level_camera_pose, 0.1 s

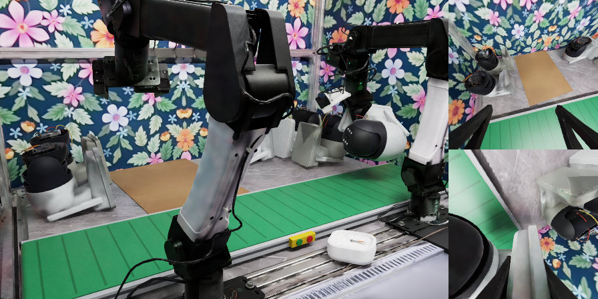R 396 205 1098, 15 94 32, -10 -31 95, 41. L -196 96 785, -23 58 78, 96 0 28, 96. Camera 411, 0 27 96, 100 -1 0
R599551524515594532490469595041 L451524446477558578596500528096

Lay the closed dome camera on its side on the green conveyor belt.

R614563521528595515460497591000
